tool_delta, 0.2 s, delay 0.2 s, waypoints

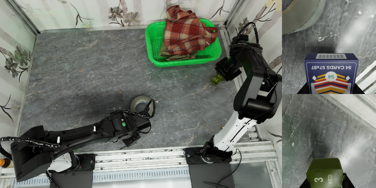R 405 805 407, 7 100 4, 57 0 -82, 41. L -60 806 119, 5 100 5, 63 1 -78, 58. Camera 865, -1 93 36, 100 1 0

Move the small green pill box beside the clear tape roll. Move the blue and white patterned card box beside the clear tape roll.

R501499493501501500459 L502501494500501500459
